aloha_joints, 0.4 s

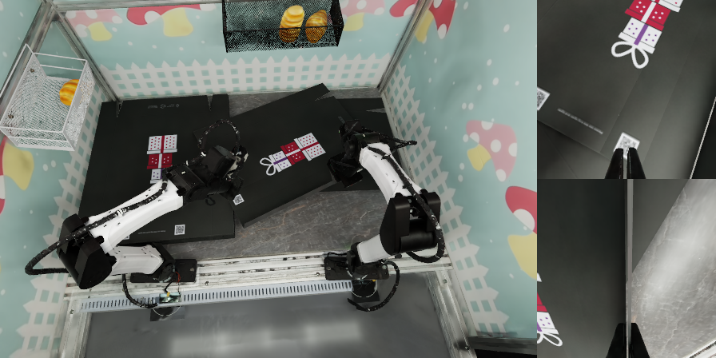R joints 7 85 64 -62 -6 70, 271 -252 109, 9 11 -99, -88 -45 -13, 2. L joints -46 72 56 -37 -4 -7, 242 76 161, 46 -36 -81, -60 -80 2, 0. Camera -166 -7 965, 46 -2 -89, -2 -100 1
[-0.808, 1.263, 0.973, -0.654, -0.071, -0.116, 0.00, 0.127, 1.484, 1.116, -1.082, -0.099, 1.226, 0.02]

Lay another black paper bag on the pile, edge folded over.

[-0.914, 1.395, 1.074, -0.534, -0.115, -0.143, 0.00, 0.088, 1.590, 1.202, -1.182, -0.027, 1.369, 0.00]
